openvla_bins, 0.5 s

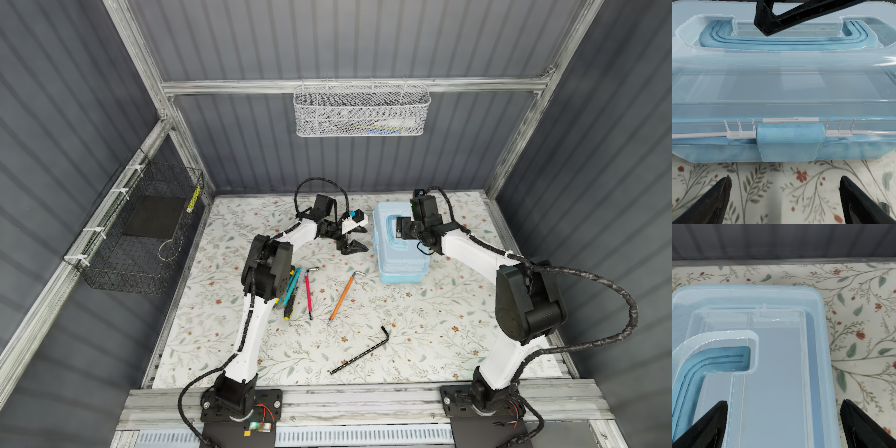R 247 3 959, 0 -13 99, 100 -1 0, 76. L 95 54 1007, 91 28 30, -1 76 -65, 74. Camera 884, -2 -63 -77

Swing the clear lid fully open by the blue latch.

128 128 128 128 128 128 198 138 132 133 128 128 128 208
